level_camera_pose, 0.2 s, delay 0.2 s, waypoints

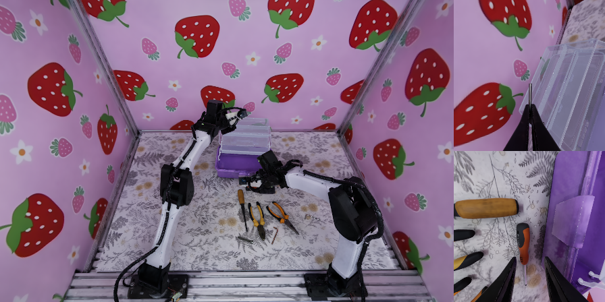R 135 829 494, -26 89 36, -2 -38 92, 43. L 30 682 758, 54 44 72, 35 66 -67, 3. Camera 880, 0 77 64, 100 1 0
R534707374474589536498462592043 L507670440554544572535566433003

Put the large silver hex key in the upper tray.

R533713374473589536496462592044 L508681441554549569534562430000
